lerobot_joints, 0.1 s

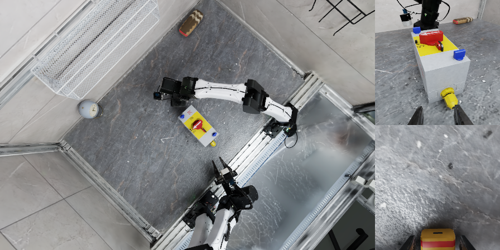R joints 31 146 128 -56 -3 -14, 476 -8 20, 21 19 -96, 71 -70 2, 46. L joints -101 71 15 8 -75 -46, 119 78 115, 91 -35 -20, -36 -93 -1, 32. Camera 289 91 928, 5 -5 -100, -73 -68 0
{"right_j1.pos": 31.4, "right_j2.pos": 146.2, "right_j3.pos": 128.2, "right_j4.pos": -55.7, "right_j5.pos": -3.3, "right_j6.pos": -14.0, "right_grip.pos": 47, "left_j1.pos": -100.6, "left_j2.pos": 70.8, "left_j3.pos": 14.8, "left_j4.pos": 8.2, "left_j5.pos": -74.7, "left_j6.pos": -46.5, "left_grip.pos": 34}

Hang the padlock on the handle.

{"right_j1.pos": 31.3, "right_j2.pos": 146.3, "right_j3.pos": 128.2, "right_j4.pos": -55.9, "right_j5.pos": -3.4, "right_j6.pos": -14.0, "right_grip.pos": 43, "left_j1.pos": -100.6, "left_j2.pos": 70.8, "left_j3.pos": 14.8, "left_j4.pos": 8.2, "left_j5.pos": -74.7, "left_j6.pos": -46.5, "left_grip.pos": 33}
